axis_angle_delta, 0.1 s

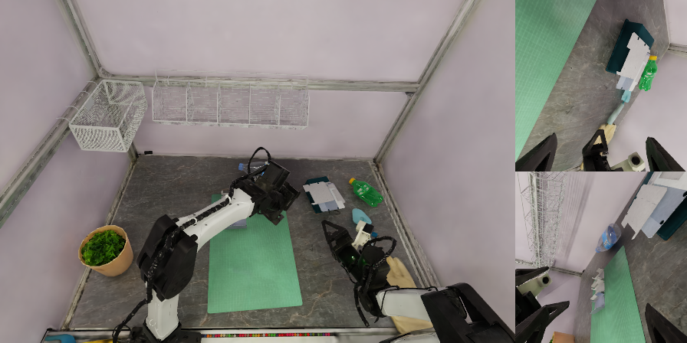R 335 -154 139, 86 48 -15, 6 -40 -92, 92. L 388 -18 184, 41 -53 -74, 56 -50 66, 81. Camera -95 85 881, 66 1 -75, 7 -100 6

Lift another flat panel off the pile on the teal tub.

right position: 2.2 -2.5 0.3; rotation: 0.85 0.35 -0.39 9.6; gripper: 9.2
left position: 2.6 -1.6 -0.9; rotation: -0.45 -0.75 0.49 9.4; gripper: 8.0
